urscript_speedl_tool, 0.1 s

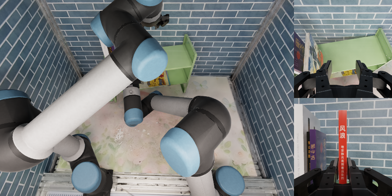R -99 578 594, -12 -17 98, 99 -2 12, 13. L 3 387 591, 1 76 65, 100 0 -2, 42. Camera 1000, -1 83 55, 100 2 0

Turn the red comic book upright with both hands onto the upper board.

speedl(in_tool([0.000, 0.000, 0.000, 0.00, 0.00, 0.00]), a=5) # right
rq_move(255) # right
speedl(in_tool([0.001, 0.003, -0.001, 0.00, 0.00, 0.00]), a=5) # left
rq_move(128) # left
